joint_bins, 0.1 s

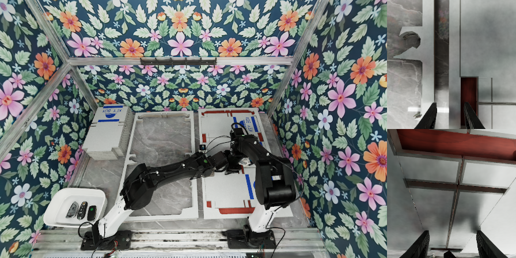R joints 6 101 67 -55 -17 90, 307 -226 68, -1 29 -96, -99 -10 -2, 59. L joints -62 134 114 -57 -25 -59, 301 -107 68, 46 2 -89, 1 -100 -2, 36. Camera -107 -62 916, 62 0 -79, -1 -100 0

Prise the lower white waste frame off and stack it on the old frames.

128 128 128 128 128 128 164 128 128 128 128 128 128 99
